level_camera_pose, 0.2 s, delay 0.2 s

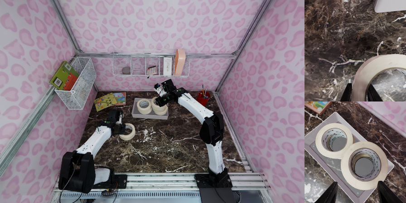R 59 704 592, -37 80 47, 77 -2 64, 60. L -217 795 411, 2 91 42, 99 3 -11, 24. Camera 880, 0 77 64, 100 0 0
R515676398463580547577498564060 L446699353502591542599503489024

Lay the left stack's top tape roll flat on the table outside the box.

R509680399464582544577500564059 L446702355506586551599501488000
